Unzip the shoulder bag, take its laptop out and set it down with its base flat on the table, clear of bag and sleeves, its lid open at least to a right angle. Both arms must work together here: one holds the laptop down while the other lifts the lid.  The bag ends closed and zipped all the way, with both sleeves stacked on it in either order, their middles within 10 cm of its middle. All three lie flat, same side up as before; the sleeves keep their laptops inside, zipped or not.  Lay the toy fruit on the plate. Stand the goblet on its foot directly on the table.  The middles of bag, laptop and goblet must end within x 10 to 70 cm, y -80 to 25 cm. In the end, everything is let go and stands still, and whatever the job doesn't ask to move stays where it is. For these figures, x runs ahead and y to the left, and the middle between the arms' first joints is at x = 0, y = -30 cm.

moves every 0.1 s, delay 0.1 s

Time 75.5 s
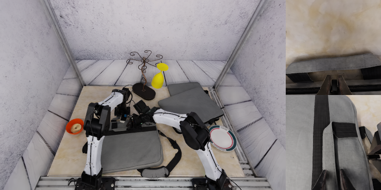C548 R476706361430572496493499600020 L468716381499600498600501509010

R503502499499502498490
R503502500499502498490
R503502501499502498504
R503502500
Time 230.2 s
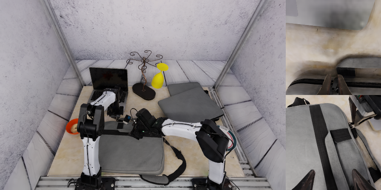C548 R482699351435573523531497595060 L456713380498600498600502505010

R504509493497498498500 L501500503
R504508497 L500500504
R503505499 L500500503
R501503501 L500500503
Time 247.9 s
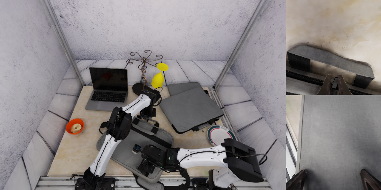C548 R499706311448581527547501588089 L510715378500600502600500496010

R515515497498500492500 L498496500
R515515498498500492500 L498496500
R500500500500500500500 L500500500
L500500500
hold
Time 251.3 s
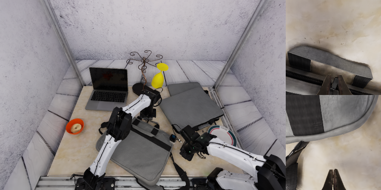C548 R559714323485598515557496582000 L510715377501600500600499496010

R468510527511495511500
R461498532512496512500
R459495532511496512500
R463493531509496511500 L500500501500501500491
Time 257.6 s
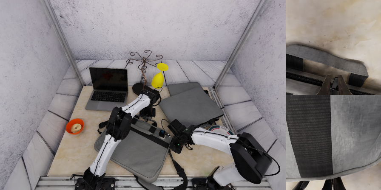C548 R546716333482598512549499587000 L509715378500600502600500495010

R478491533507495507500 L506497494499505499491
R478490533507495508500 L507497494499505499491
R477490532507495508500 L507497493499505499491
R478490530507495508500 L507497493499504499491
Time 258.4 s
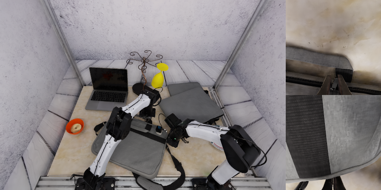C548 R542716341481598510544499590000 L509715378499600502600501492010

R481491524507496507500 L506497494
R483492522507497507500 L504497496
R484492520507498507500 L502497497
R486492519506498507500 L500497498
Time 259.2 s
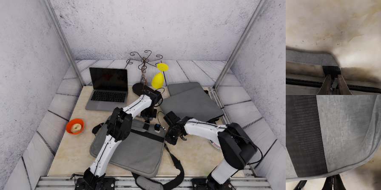C548 R540715345479597511542499591000 L511715377499600502599501489010

R491495510504499504500 L499499499
R494497507503500503500
R497499503
R500501498
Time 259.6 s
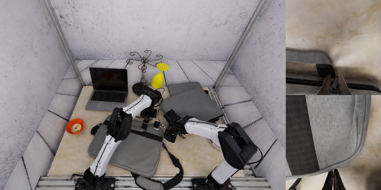C548 R537713349475595516542496591000 L510714377499600502599501489010

R501502496
R502502496
R502503496
R502503496
R502502496
R503502496
R503502496
R502502496
R507496491
R512489485
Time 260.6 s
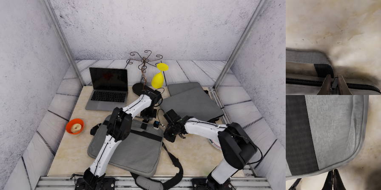C548 R537713349474595517542496591000 L511714377500600501599500489010

R515479481499503500514
R519472477500507501508
R521469475499514503514 L499500503
R525471472497520503506 L499500504
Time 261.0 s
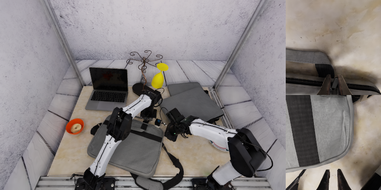C548 R537704348468592523544493589011 L511714376500600500599499489010

R511481468495520502521 L500500504
R497490465494517501515 L500500504
R498503471493513498509 L500500504
R496510475494511496518 L499500504
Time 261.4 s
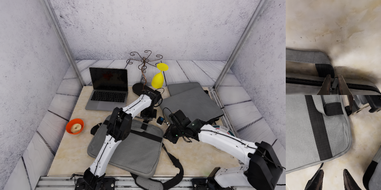C548 R533693341461587529554497584031 L511714376500600500599499489010

R492510479496510496518 L500500504
R482509478498508496510 L500500503
R488509485499507496500 L500500503
R487508490501508496517 L500500503
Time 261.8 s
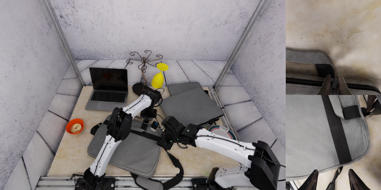C548 R524693333459587526556502583049 L511714376500600500599500489010

R483503493502509498517 L499500502
R474500489503507499510
R483500494503507499500
R483502497504508499516
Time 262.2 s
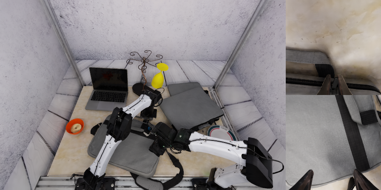C548 R514694327457587526556503583066 L511714376500600501599500489010

R481505497504508499516
R476506495504507499509
R477514499503506498506
R483518505503506497506
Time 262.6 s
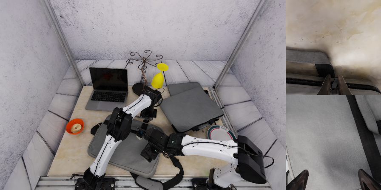C548 R504695323455585527556504583082 L511714376500600501599500489010

R491518509504505496500
R496518509504504496500
R498515508504504497500
R499515508504504497500
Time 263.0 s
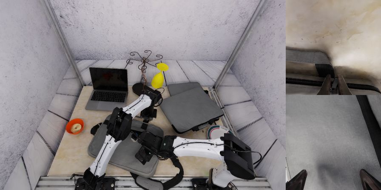C548 R497701323454585527556504583087 L511714376500600501599500489010

R503516507503504496500
R508516507503504495500
R511516506503504495500
R514518505503504494500
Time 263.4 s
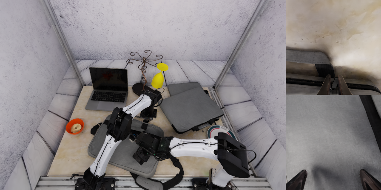C548 R494703323452583528556504583087 L511714376500600501599500489010

R516521504502504493500
R518523504502504492500
R518521504502504492500
R518518504502504493500
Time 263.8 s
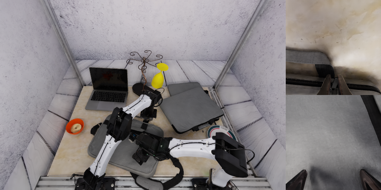C548 R494705323452583528556504583087 L511714376500600501599500489010

R517515504502504493500
R518514504502504492500
R518514504502504492500
R518514504502504492500
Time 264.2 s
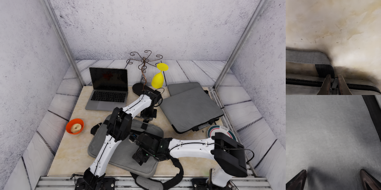C548 R494706324451583529556504583087 L511714376500600501599500489010

R517513503501504493500
R514511502500503494500
R512510500499502494500
R512510499499502494500
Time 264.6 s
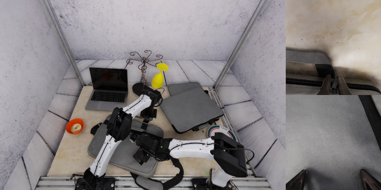C548 R496706325453583531558502581087 L511714376500600501599500489010

R511510499499502494500
R510509499499501495500
R509508499499500495500
R509508499499500495500
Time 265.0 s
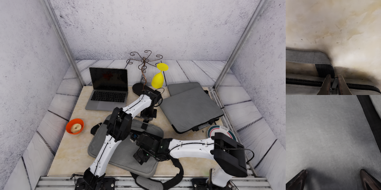C548 R496706325454583532559502581087 L511714377500600501599500489010

R509508498499500495500
R508508498499500496500
R508508498499500496500
R508508498499500496500
R508508498499500496500
R508508498499500496500
R508508498499500496500
R507507498499500496500
R507507497499500496500
R508507498499500496500
R506511498499500496500
R505515497499500496500
R505515497499500496500
R505514498499500496500
R505514498499500496500 L504500497500508500491
R505514498499500496500 L508500495500516500491
R505514497499500496500 L514500493501519500491
R505514498499500496500 L519500490501519500491
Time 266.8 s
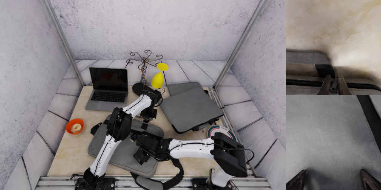C548 R496707325454583532559501581087 L511714377501600501599500483010

R505514498499500496500 L527500488502514499491
R505514498499500496500 L533500486502510498491
R505514498499499496500 L537501486503506498491
R505514498499499496500 L538503487503504497491
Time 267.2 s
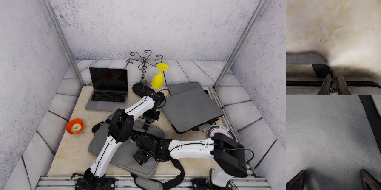C548 R496707324454583533559501580087 L516713374501600503596500471010

R505514498499499496500 L538506489503504496491
R505514498499499496500 L537509491502505496491
R505514498499499496500 L530511495502504496491
R505514498499499496500 L529513495501507497491
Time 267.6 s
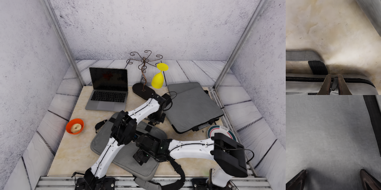C548 R496707324454583533560501580087 L524712369503600506594499465010

R505514498499499496500 L528514496502510497491
R505514498499499496500 L524514498501509497491
R505514498499499496500 L520514500501507497491
R505514498499499496500 L517514502501504497491
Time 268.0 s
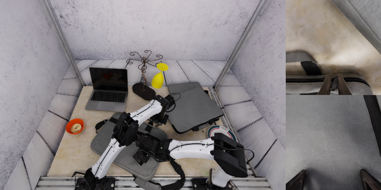C548 R496707324454583533560501580087 L528712368504600507591499459010

R505514498499499496500 L515514502501503497491
R505514498499499496500 L515514502500502497491
R505514498499499496500 L515514502500502497491
R505514498499499496500 L514513503500502497491
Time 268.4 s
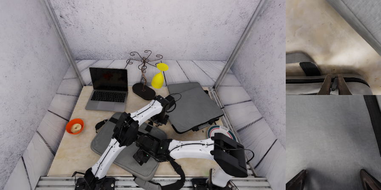C548 R496707324454583533560501580087 L529713367504600507591499458010

R505514498498499496500 L511509503
R505514498498499496500 L507504503
R505514498499499496500 L504500503
R505514498499499496500 L504499503
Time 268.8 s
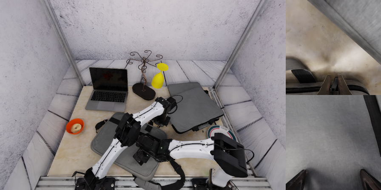C548 R496707324454583533560501580087 L531715367504600506590499456010

R505514497498499496500 L504499503
R505514498498499496500 L503499503
R505514498498499496500 L503499503
R505514497498499496500 L503499503
R504514497498499496500 L504499502
R504514497498499496500 L504499502
R504514497498499496500 L503499501
R505514497498499496500 L502499502
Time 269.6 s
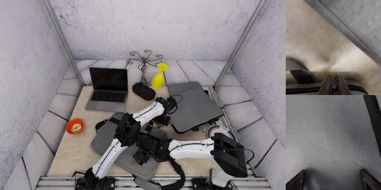C548 R496707324454583533560501580087 L531715367505600506590498456010

R505514497498499496500 L502499502
R505514497498498496500 L502499501
R504514497498498496500 L502499501
R504514497498498496500
R504514497498498496500
R504514497498498496500
R504514497498498496500
R504514497498498496500
R504514497498498496500
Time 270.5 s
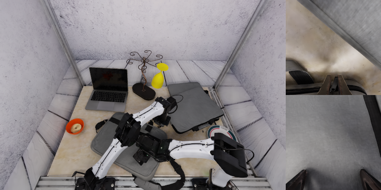C548 R496707324454583533560501580087 L532715367507600506590497456010

R504514497498498496500
R504514497498498496500
R504514497498498496500
R504514497498498496500
R504514497498498496500
R504514497498498496500
R504514497498498496500
R504514497498498496500
R504514497498498496500
R504514497498498496500
R504514497498498496500
R504514497498498496500 L498500501501500501514
R504514497498498496500 L498500500501500501510
R504514497498498496500 L498500500501500501508
R504514497498498496500 L488503493497500506500
R504514497498498496500 L482504488495499508500
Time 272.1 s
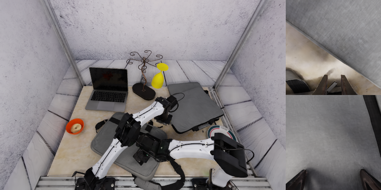C548 R496707325454583533560501580087 L537714371514598511589492456019

R504514497498498496500 L482504487495499508500
R504514497498498496500 L484505488495500508500
R504514497498498496500 L486500490499500503500
R504514497498498496500 L489494494504499498500
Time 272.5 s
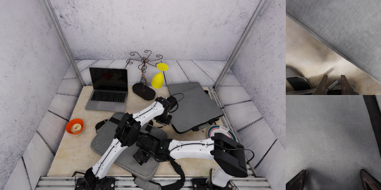C548 R496707325454583533560501580087 L535715369511599509590494456019

R504514497498498496500 L493486498510500492500
R504514497498498496500 L504469508517500484500
R508505495498498496500 L503457513517500483500
R512496494498498496500 L498455514515500485500
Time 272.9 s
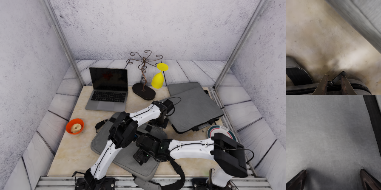C548 R496707324454582533560501580087 L530715365514598511589493456019

R525489489498500495495 L491455517513500487500
R536482483497501495495 L482457515510500490500
R541476481497502496486 L482466511508506494500
R536470484498504499489 L485476506506514497500
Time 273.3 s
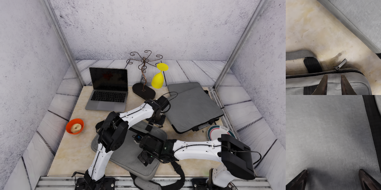C548 R506706322462587532561498579080 L525705367522595521589489456019

R521469488499503504493 L491486501504516499500
R514464498499506508490 L491492498503518501508
R512461506499508510490 L490492497502518501508
R515459513498511511495 L487490496502519502505
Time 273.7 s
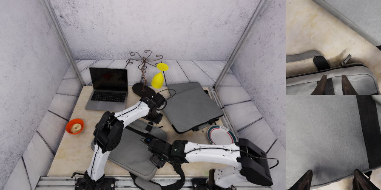C548 R522703317475592530565493576063 L521703368524595520582491443027

R505464512499509512500 L490488497502514500500
R506465513499509512491 L490488496502515500505
R507465513499508512491 L490488495502516500505
R512461517499510512495 L489489495502517501500
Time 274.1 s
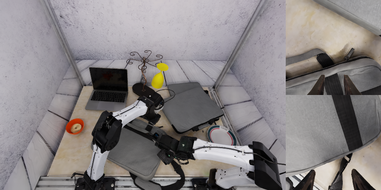C548 R533700320483594529573492568054 L518702368524596517574493433031

R504462515500508514500 L490490496502514500500
R503462515500507513491 L490490496502515501505
R503460517500507513491 L489490495501516501505
R508457521501509513494 L488489495501518501500
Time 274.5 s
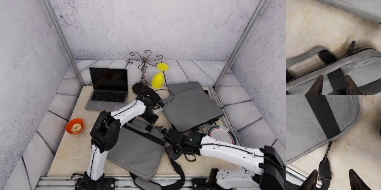C548 R544697322490596527580491560048 L515702367523596515566496425035

R499460519503506514500 L490488496501514500500
R499463522501506513492 L489487496502516500505
R501466528499508512492 L487486495502520501505
R497468529500508512495 L489487495502518500500
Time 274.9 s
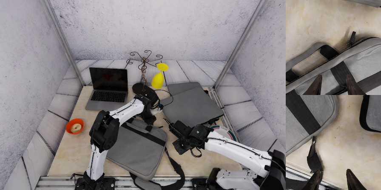C548 R553692326496597523587492549039 L511702366521597511555497417039

R494472534498509511493 L486488494502520501505
R491476538495510509494 L485488493502523501505
R492478547493514509490 L482488492501526502507
R494479550493516508493 L479489491501527503505
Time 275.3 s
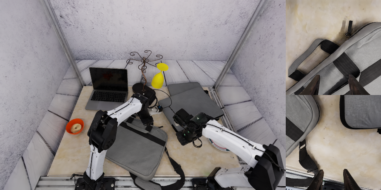C548 R559690334503599513593493535030 L507701366520598508539500408046

R495480548493516508489 L479489491500528504507
R496480547493516507493 L480489490501529503505
R492481535498512508500 L486488492501522501500
R488482522503507509500 L485487493502522501505
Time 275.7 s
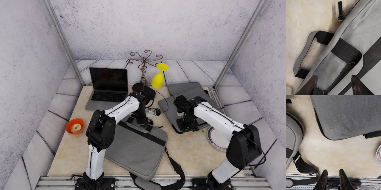C548 R563689346509600496598492519018 L501700364516599503515501401054

R485482512506503510500 L483488493502523502505
R482482514508502511500 L480489492501526503507
R481482517510501512500 L477490492501527505505
R480483519511501512500 L477491491501526505507
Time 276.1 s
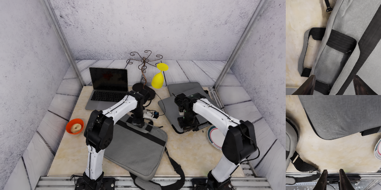C548 R565689346510599491598492515018 L497699364514599501494501400062

R483485518510501511500 L479491492501524505505
R487488514509501508500 L481490492501521504500
R492492509506500505500 L485492493501515502500
R496496505504500503500 L487493493500513502505
